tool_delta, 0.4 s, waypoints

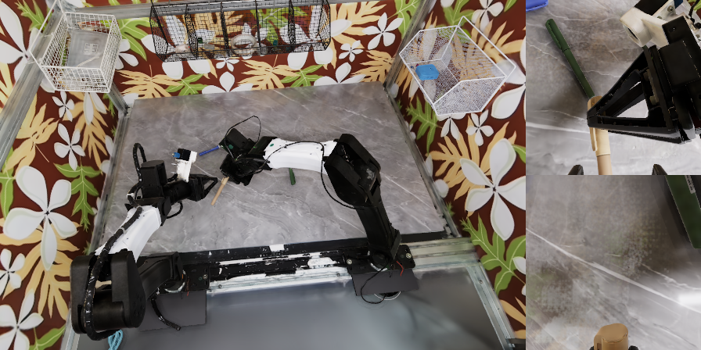R -135 789 462, -52 84 17, 77 55 -32, 17. L -180 738 420, 66 48 58, 75 -51 -43, 37. Camera 857, -2 86 51, 100 2 0

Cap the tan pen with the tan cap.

R510507486491490453483 L494471492501483504501
